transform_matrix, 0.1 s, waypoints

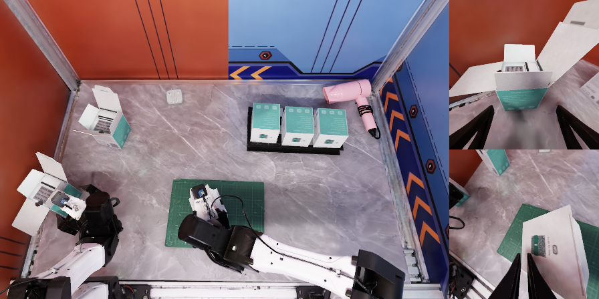R 200 64 136, 54 38 -75, 40 -90 -17, 11. L 253 446 90, 48 82 -31, 87 -49 6, 93. Camera 6 -14 950, 44 1 -90, 1 -100 -1
right matrix: 0.740 0.401 0.540 0.200 0.208 -0.900 0.384 0.064 0.640 -0.172 -0.749 0.136; gripper: 0.011
left matrix: 0.102 0.871 0.480 0.253 0.294 -0.488 0.822 0.446 0.950 0.057 -0.306 0.090; gripper: 0.093

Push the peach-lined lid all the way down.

right matrix: 0.780 0.424 0.460 0.211 0.282 -0.895 0.346 0.034 0.558 -0.140 -0.818 0.154; gripper: 0.010
left matrix: 0.101 0.875 0.474 0.253 0.299 -0.481 0.824 0.446 0.949 0.059 -0.310 0.090; gripper: 0.094
